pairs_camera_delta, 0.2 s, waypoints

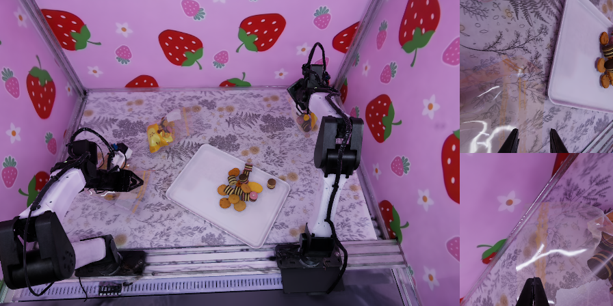R 259 -235 1074, -6 -26 96, 60 76 24, 2. L -305 96 896, 53 16 83, 85 -5 -53, 29. Camera 913, 2 -54 -84

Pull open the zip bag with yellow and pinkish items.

R: grip=-2 | L: position x=+0 y=+0 z=+0 grip=+1
